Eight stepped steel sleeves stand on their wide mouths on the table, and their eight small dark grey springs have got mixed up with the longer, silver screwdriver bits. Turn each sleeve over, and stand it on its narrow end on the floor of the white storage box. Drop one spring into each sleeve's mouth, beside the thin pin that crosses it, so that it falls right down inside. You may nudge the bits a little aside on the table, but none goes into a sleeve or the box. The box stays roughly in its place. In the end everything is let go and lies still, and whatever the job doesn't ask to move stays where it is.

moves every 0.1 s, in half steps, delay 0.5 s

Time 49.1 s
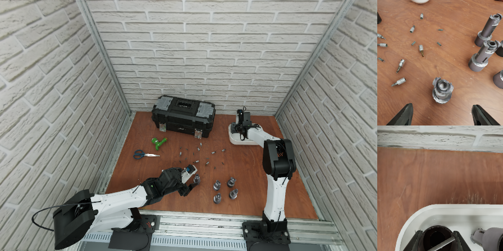C550 R579700416502570571600500497049 L505693323568557545556500417062

R500460483489500500500 L536512524505500493486
R499434478489500500500 L527490518505500491460
R499414474487500502500 L519484513505500493460
R483384458486502516531 L512488509504500495465
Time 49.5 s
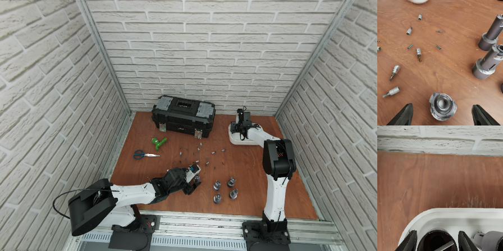C550 R579699416502570571600500497049 L511702327569557545556500417062

R467366444486506533531 L510490508503500497475
R447380430490508552517 L510488508502500494476
R431398426493510566500 L512488509502500494476
R425442420491508571500 L507490505501502498490
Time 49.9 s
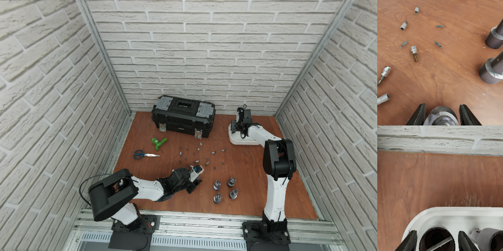C550 R579691416502572569600500497056 L514705329569557546556500417025

R422482415486508574500 L504492501501502503490
R417510411484506573500 L497466501490496498490
R413506416486506574500 L494438500479490494490
R414492420491506573500 L501382522459472466490
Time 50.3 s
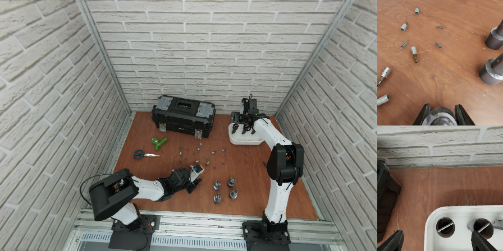C550 R575670412493570572598517493080 L514705329569557546556500417025

R416476425494506575500 L518326549447456434490
R418470426496506575500 L530300583444442408490
R420472427496506575500 L530298594444438397490
R421474425494506575500 L524340592443440392490
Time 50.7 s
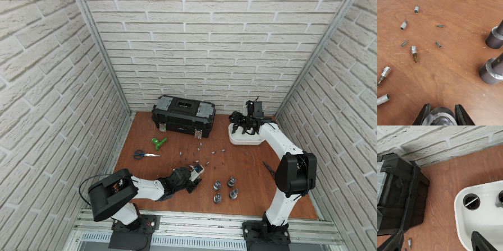C550 R566670399475568568588546486080 L513705328566561544557498418025

R423474425494506575500 L521370590444442389490
R425472426494506575500 L518400592444440389490
R428470427496508575500 L517416595446440391490
R431468426496508575500 L513418600446438391490
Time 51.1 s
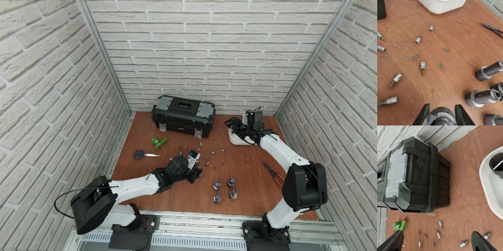C550 R556668387457558569567572481080 L515683338571551549570460441025

R433466427498508576500 L506414606448434390490
R440468432498508571500 L507410605455434395490
R446470436498510565500 L505412599459438402490
R461490450495506543500 L507416575481458429490
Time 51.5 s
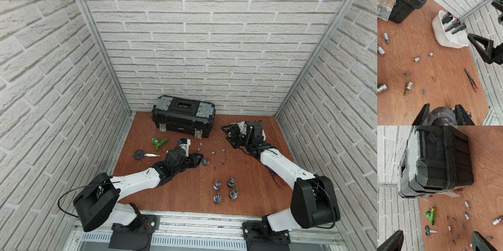C550 R546668375444544570539589475080 L516679349571541557559420485025

R474508459494500521500 L508420556500476453490
R489510477495500509500 L505424538511488470490
R495510485 L506426530515492476490
R498508489 L505426527516494478490
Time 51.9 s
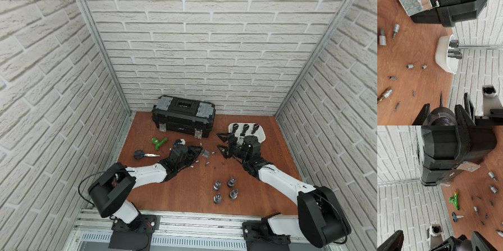C550 R536667362434526571508596472080 L516680361563537568524407528025

R498508489 L505428527518494479490
R498508489 L506428525518496481490
R498510489 L506428525519496481490
R497508490 L506432524517496483490
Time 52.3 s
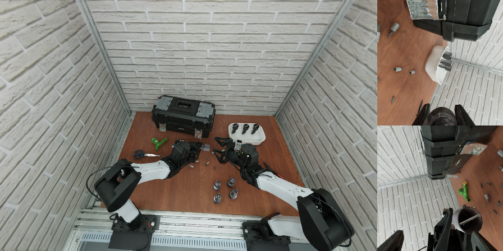C550 R533667359433521571499596471080 L517679365561535571511408537025

R498508495 L505446517516498486490
R499504497 L504464508510498491490
L500482500506500494490
L501492498
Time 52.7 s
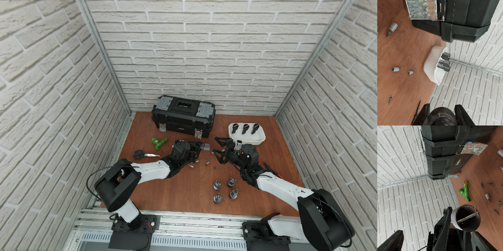C550 R533667358433521571499595470080 L517677366561533572508407536025

L499496497
hold
L499504496
L499504496
